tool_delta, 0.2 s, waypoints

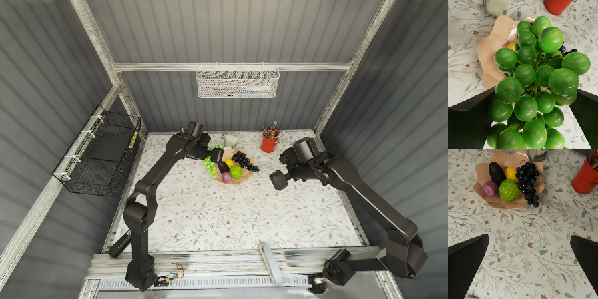R 219 620 389, -33 81 49, 84 1 54, 84. L -64 686 511, 48 81 34, 85 -33 -41, 63. Camera 898, -1 78 63, 100 1 0

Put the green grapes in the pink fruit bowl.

R500500500500500500501 L514486540499500500459
